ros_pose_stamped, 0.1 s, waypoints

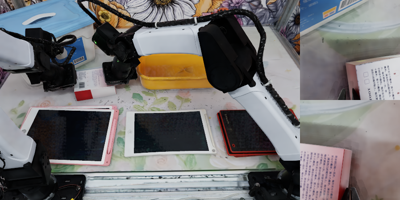R 363 156 21, 37 29 -88, 31 -93 -17, 5. L 349 302 30, 54 -16 -83, 5 -97 23, 9. Camera -196 42 547, 67 0 -75, -1 -100 -1
right_pose: {position: {x: 0.3632, y: 0.1563, z: 0.0214}, orientation: {x: -0.960, y: -0.136, z: -0.212, w: 0.119}}
right_gripper: {position: 0.0045}
left_pose: {position: {x: 0.3492, y: 0.3024, z: 0.0300}, orientation: {x: 0.954, y: 0.057, z: 0.274, w: 0.103}}
left_gripper: {position: 0.0087}

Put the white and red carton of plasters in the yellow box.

right_pose: {position: {x: 0.3555, y: 0.1842, z: 0.0315}, orientation: {x: -0.956, y: -0.091, z: -0.225, w: 0.165}}
right_gripper: {position: 0.0047}
left_pose: {position: {x: 0.3427, y: 0.2829, z: 0.0262}, orientation: {x: 0.955, y: -0.002, z: 0.252, w: 0.156}}
left_gripper: {position: 0.0078}
